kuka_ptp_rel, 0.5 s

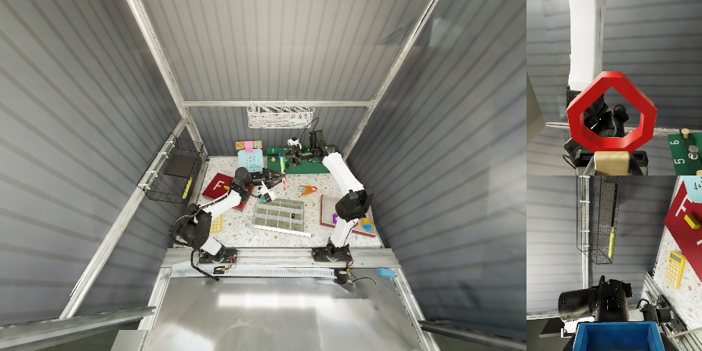R joints 13 107 111 -47 -72 42, 380 -48 360, -1 98 -21, 12 -20 -97, 46. L joints -33 88 56 50 57 78, 263 -38 350, -3 -99 17, 6 -17 -98, 18. Camera -147 49 897, 61 1 -79, -1 -100 -2

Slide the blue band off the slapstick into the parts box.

R: PTP_REL {A1 -0.68, A2 1.18, A3 0.84, A4 1.21, A5 4.17, A6 -0.97}
R: GRIP(0.7)
L: PTP_REL {A1 -2.46, A2 -0.75, A3 -0.54, A4 3.06, A5 8.19, A6 -0.13}
L: GRIP(0.1)
